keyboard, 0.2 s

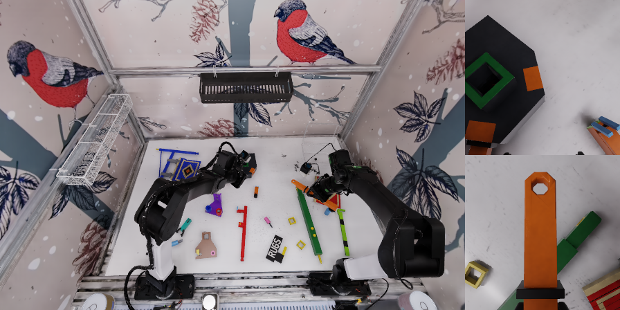R 311 748 435, -32 90 28, 70 2 71, 18. L 38 774 544, 52 67 53, 71 0 -70, 35. Camera 876, -1 76 65, 100 1 0

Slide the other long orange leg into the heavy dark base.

R> a16 f12 w15 q2 x18
